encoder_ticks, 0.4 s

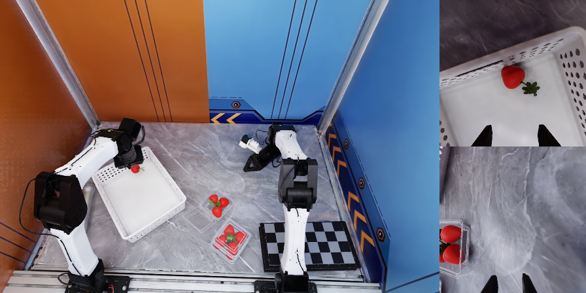R joints 1 134 113 -73 -40 -47, 438 -196 80, -6 63 -77, 72 -51 -47, 23. L joints -10 109 91 -56 -14 -29, 423 272 123, 31 19 -93, 37 -93 -7, 42. Camera -141 -108 920, 64 3 -77, 3 -100 -1
2059,3569,3333,1212,1596,1510,23,1938,3285,3079,1412,1888,1713,42

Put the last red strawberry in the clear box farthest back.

2059,3569,3333,1212,1596,1510,22,1950,3329,3057,1472,1893,1735,41
